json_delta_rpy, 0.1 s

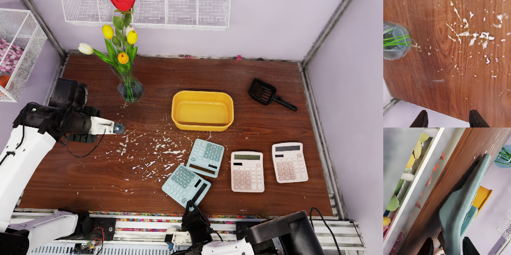R 76 -54 31, 85 21 -48, 34 49 80, 32. L 293 263 190, 39 0 -92, -91 10 -39, 44. Camera -19 -35 840, 44 -1 -90, 2 -100 2

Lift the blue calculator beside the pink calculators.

{"right": {"grip": 0.22}, "left": {"grip": 0.50}}
